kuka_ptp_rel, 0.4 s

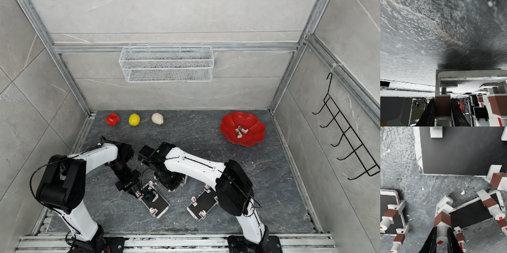R joints 59 117 102 -75 4 -79, 213 24 106, 5 -4 -100, 68 73 0, 14. L joints -14 102 61 -72 31 -49, 191 170 57, -45 -42 -79, 68 -74 1, 17. Camera -122 -57 879, 65 0 -76, -1 -100 0

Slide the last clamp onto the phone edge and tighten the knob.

R: PTP_REL {A1 3.26, A2 -0.07, A3 -8.52, A4 9.44, A5 0.88, A6 -18.66}
R: GRIP(0.0)
L: PTP_REL {A1 -0.43, A2 -0.01, A3 0.36, A4 0.27, A5 -0.84, A6 -0.58}
L: GRIP(0.0)
